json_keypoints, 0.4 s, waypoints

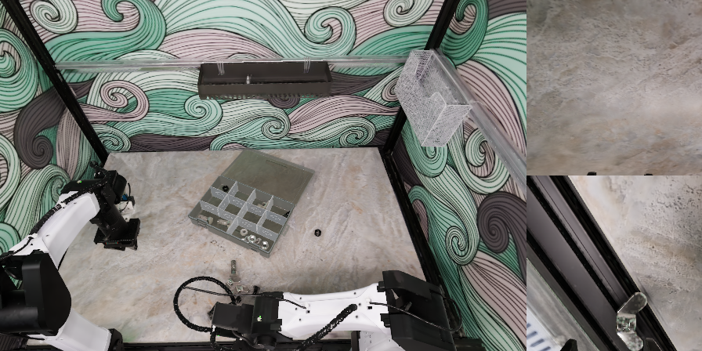R 32 -27 63, 1 18 -98, 84 -53 -8, 42. L 271 311 116, -2 0 -100, 5 -100 0, 31. Camera -131 -66 881, 65 0 -76, -2 -100 -2
{"right": {"points": [30.6, -48.5, 180.9, 6.0, -10.4, 65.5, 58.6, -43.3, 60.2]}, "left": {"points": [272.9, 311.0, 236.3, 271.8, 285.8, 116.3, 269.5, 336.7, 116.4]}}

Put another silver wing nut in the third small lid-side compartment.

{"right": {"points": [31.1, -41.1, 133.9, 6.9, -20.8, 14.1, 54.7, -60.0, 13.7]}, "left": {"points": [272.9, 310.7, 236.3, 271.8, 286.0, 116.3, 269.5, 335.9, 116.4]}}
